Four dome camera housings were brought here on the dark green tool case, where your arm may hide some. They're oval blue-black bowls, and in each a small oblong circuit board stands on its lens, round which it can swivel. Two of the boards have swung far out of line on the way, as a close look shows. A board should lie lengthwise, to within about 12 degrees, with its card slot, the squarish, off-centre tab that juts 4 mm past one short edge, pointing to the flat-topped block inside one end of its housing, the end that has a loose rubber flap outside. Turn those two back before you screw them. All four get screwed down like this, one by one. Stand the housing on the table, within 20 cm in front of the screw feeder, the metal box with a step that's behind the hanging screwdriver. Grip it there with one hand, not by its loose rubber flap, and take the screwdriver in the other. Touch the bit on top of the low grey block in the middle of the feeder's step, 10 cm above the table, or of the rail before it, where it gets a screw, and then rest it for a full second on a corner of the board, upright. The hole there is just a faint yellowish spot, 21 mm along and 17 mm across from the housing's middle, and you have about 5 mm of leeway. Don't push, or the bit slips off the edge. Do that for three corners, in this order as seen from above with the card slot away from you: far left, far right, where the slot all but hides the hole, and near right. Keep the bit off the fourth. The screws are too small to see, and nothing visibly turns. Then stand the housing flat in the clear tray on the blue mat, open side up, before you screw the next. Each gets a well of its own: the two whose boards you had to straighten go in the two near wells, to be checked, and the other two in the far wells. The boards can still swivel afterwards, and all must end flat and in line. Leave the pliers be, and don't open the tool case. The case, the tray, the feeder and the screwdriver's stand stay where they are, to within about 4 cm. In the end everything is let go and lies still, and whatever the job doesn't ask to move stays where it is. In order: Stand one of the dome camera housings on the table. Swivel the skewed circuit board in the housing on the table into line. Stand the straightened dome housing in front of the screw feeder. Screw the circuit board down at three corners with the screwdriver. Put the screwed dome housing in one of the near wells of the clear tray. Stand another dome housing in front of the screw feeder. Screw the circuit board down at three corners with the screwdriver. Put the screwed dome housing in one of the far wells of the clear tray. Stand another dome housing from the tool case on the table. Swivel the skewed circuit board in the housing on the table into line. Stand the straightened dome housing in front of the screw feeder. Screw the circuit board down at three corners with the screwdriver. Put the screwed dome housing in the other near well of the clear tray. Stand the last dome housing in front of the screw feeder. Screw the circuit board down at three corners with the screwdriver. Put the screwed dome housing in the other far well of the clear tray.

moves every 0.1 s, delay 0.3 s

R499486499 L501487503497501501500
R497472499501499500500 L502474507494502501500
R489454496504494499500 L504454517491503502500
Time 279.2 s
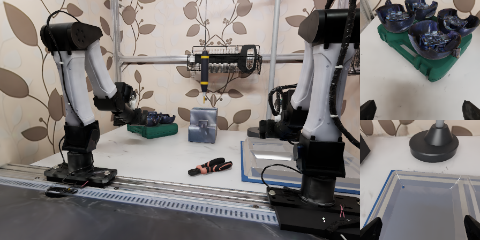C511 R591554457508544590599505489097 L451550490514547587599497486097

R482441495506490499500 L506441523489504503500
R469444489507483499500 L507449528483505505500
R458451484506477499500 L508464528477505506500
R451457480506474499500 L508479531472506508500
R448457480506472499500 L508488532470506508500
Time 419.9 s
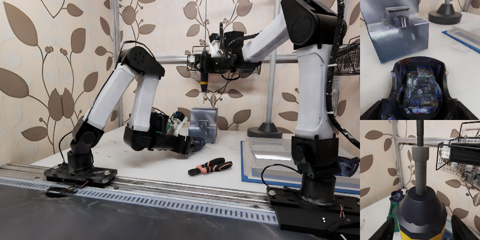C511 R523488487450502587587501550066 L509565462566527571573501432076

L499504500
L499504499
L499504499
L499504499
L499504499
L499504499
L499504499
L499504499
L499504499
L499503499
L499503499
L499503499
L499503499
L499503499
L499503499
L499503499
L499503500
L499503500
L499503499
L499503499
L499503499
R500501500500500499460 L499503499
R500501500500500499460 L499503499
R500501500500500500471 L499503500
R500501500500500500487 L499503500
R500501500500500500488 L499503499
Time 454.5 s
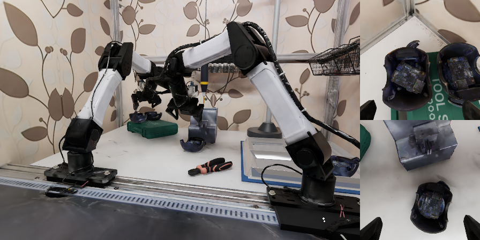C511 R509543465525580554587506451096 L451540540466573559585496553097

R503534483487510497500 L490512493495497503500
R506530483489507495500 L490513494495497503500
R507526484490506495500 L492512495496497503500
R507524486491506495500 L494510497497498502500
R506524487491506495500 L497507498
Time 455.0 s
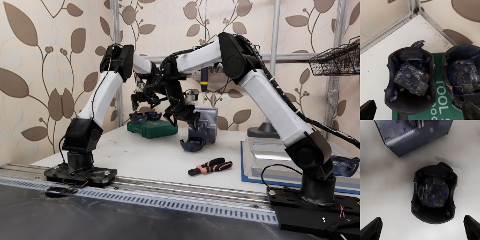C511 R506550463525587542579507439096 L449541540464575556583498556097

R507526488491506495500 L499502499
R508528487490505495500
R509525487491504494500
R509521488492503493500
R510518489493502492500
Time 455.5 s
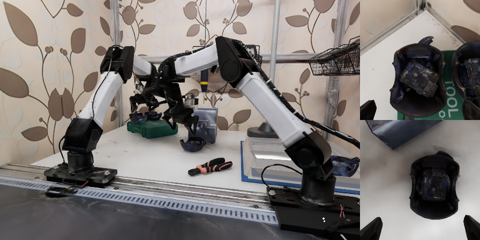C511 R505553461523590537575508434096 L447544538461576553582502558097

R510517490494501492500
R511517490494501492500
R511518490494501491500
R511516491495500492500
R508510494497500494500
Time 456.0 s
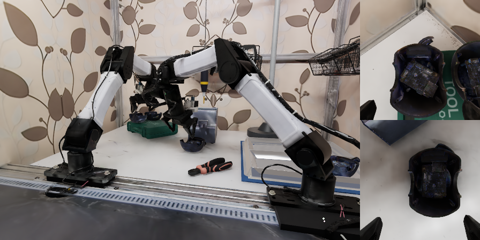C511 R504555460523591534573507432096 L447544538461575553581502558097

R506502497499500496500
R505499499
R504500500
R502500501
hold
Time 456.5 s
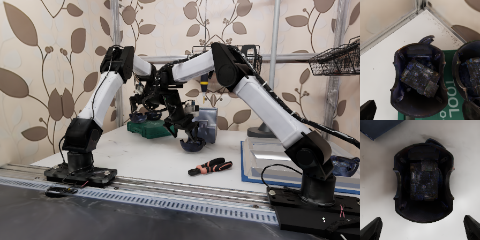C511 R506559458528591529573499431096 L447544538461576552581502558097

hold
hold
hold
hold
hold
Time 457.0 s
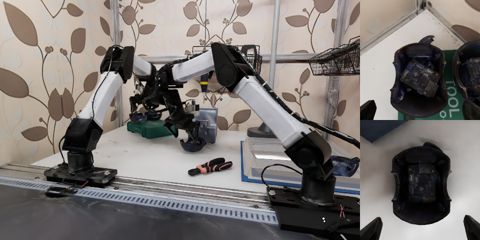C511 R507559458530591529573498431096 L447544538461576552581502558097

R500503501 L500501501500500500494
R500506502500501501500 L499504501500500500494
R500508503 L498507502
R500509504500502501500 L498509502
R500512505 L498511503
R501514506 L498513504
R502516507 L498517505
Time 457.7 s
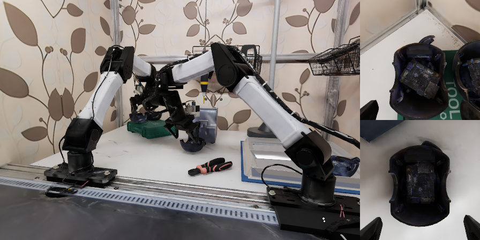C511 R507560458531591529573497431096 L447545538461576553581502558091

R502517508 L498520506
R501516508 L499521506
R499513507 L500522505
R498508506 L501520503
R497504505 L501517502
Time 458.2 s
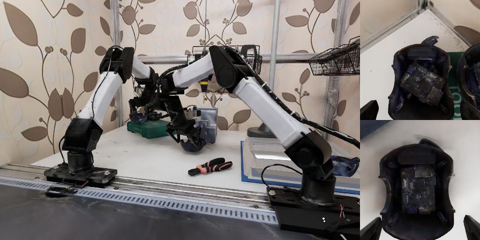C511 R509565459532591528571497430096 L445548540461575553581500559091

R498502504 L501513502
R499502503 L501512501
R499502503500499501466 L501512500
R499502502500499501466 L501512500497501500500
R499501501500499501481 L501511500
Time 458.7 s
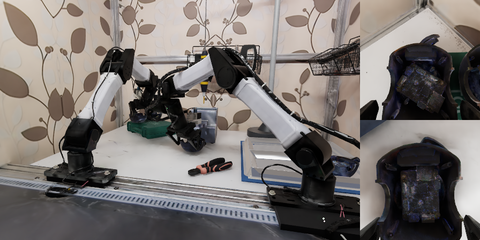C511 R509567460531591528571498430096 L445550541461574554581500559091

R499502500500499500487 L501508500
R499501500500499500487 L502502500
R499501500500500501487 L502497500
L501496500501500500471
L501496500501500500471
